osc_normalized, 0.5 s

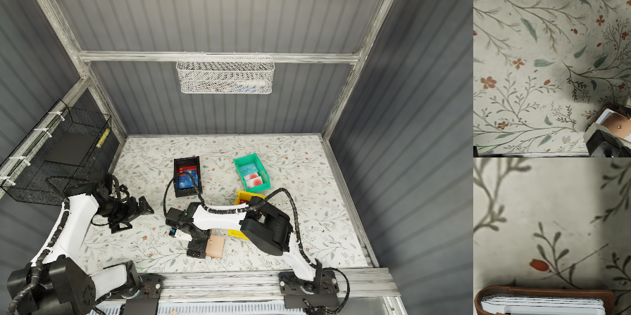R 143 73 20, 0 -1 -100, 98 -18 0, 90. L 194 289 141, 13 -34 -93, 39 -85 37, 95. Camera -131 -49 871, 64 -2 -77, -2 -100 0

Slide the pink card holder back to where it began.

[0.002, -0.164, 0.430, -0.005, 0.005, 0.006, -0.99, 0.000, 0.000, 0.000, 0.000, 0.000, 0.000, -1.00]
